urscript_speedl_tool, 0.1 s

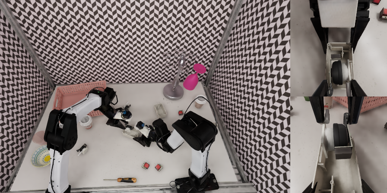R -46 844 433, -83 45 33, 37 -1 93, 56. L -112 782 459, 62 76 -21, -36 3 -93, 31. Camera 874, 0 76 65, 100 0 0

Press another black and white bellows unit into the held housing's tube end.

speedl(in_tool([0.000, 0.000, 0.000, 0.00, 0.00, 0.00]), a=5) # right
rq_move(214) # right
speedl(in_tool([-0.003, 0.007, 0.000, 0.00, 0.00, 0.00]), a=5) # left
rq_move(255) # left
